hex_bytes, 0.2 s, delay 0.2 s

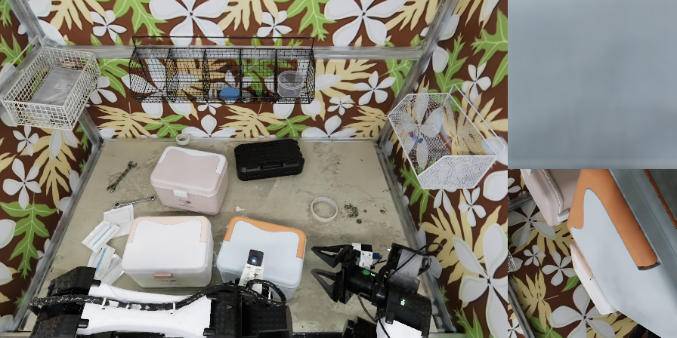R 145 667 261, -74 38 56, 6 86 -51, 63. L 1 734 233, 18 70 69, 97 -1 -24, 30. Camera 876, 0 78 63, 100 0 0

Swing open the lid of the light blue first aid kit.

8017F18168087DF7F955E8867F377F80F72C80EBB8
